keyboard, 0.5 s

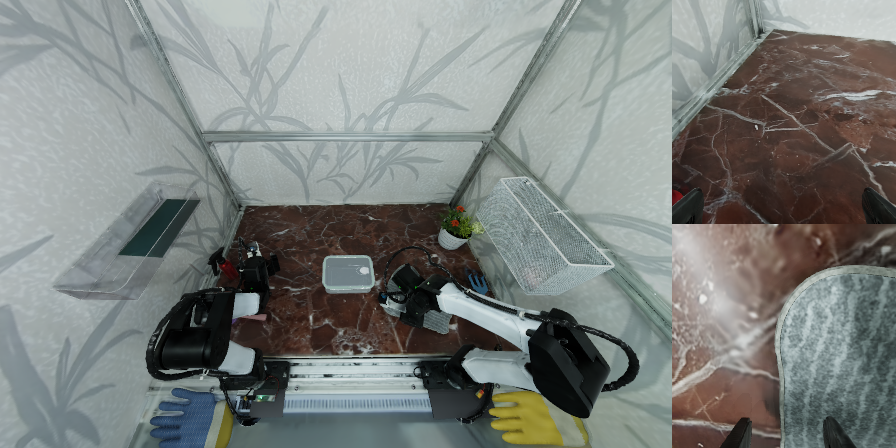R 248 769 220, -2 100 2, 36 -1 93, 43. L -308 722 420, -35 42 84, 93 6 36, 95. Camera 801, 0 77 64, 100 0 0

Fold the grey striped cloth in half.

R> d1 f12 w1 x1
